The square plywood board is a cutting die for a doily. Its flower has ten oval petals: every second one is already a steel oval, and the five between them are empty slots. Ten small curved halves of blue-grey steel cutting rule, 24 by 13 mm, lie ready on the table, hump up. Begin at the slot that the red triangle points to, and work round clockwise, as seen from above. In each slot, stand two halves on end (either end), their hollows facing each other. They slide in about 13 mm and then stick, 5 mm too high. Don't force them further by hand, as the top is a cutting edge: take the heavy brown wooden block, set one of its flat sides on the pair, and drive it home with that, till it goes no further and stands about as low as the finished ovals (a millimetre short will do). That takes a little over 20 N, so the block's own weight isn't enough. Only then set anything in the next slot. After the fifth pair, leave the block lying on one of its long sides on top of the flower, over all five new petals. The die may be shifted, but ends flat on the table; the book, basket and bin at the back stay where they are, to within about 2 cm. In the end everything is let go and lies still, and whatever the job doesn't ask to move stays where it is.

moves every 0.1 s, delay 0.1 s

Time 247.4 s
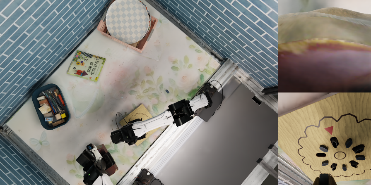C584 R500809230523597498469509595012 L452801188501600499584500555074

R498508500509497499500
R499508500509497499500
R500508502508497499500
R500508504508497498500
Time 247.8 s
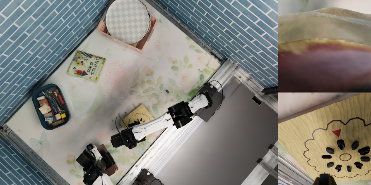C584 R499809227522597500468507594012 L452801188501600499584500555074

R500508507507498498500
R499508508507498498500
R500508508507498498500
R500508508507498498500
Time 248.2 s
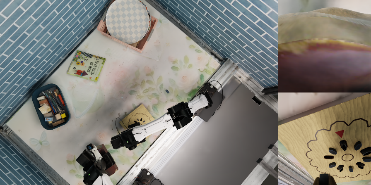C584 R499809226523597501468506594012 L452801188501600499584500555074

R500508507506498499500
R501505505504498499500
R500501502
hold
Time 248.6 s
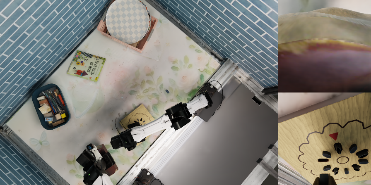C584 R499811228524597507467502594012 L452801188501600499584500555074

hold
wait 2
R500504499500500499500
R501508498
R501510498501499498500
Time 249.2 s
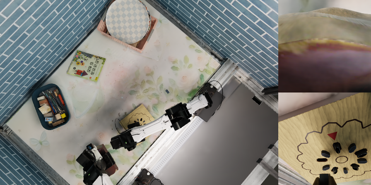C584 R499811228524597508466501594012 L452801188501600499584500555074

R501511498
R500511498501499498500
R499510498
R499508498500500499500
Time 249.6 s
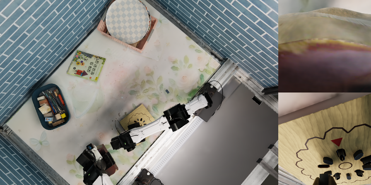C584 R500814228527596509466501594012 L452801188501600499584500555074

R499504498
R498502498
R498501498
R498500499
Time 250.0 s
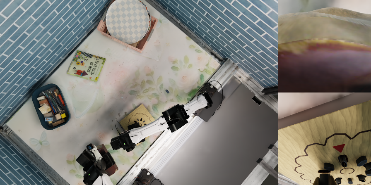C584 R500816228528595510465500594012 L452801188501600499584500555074

R498501499
R498501499
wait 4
R499501500
R500502500
R500503500500500499500
R501504501
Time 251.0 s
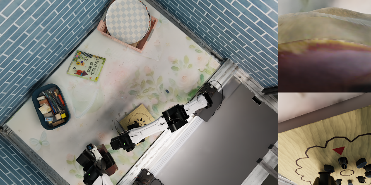C584 R499816228527596510465500594012 L452801188501600499584500555074

R502505502
R503505502501500498500
R503505502
R503505502
R503505502
R503505502
R503505502
R503505502
R502504502
R502504502
R503504502
R503504501
R503504501
R503504501
R503504501
R502499501
R502495501
R502495501
